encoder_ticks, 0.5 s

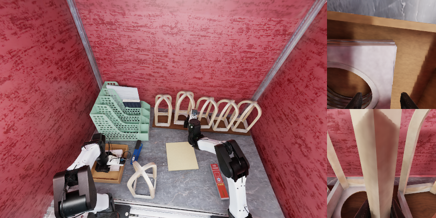R joints 25 127 77 39 24 6, 577 -108 133, 98 1 -17, 1 -100 -1, 21. L joints 20 82 47 -55 0 102, 205 382 44, 0 0 -100, -99 -14 0, 45. Camera -78 53 872, 69 4 -72, 9 -100 3
2337,3489,2920,2490,2326,2117,21,2280,2976,2584,1418,2052,3213,45

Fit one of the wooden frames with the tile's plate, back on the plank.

2337,3515,2914,2523,2328,2118,0,2280,2976,2584,1418,2052,3213,45
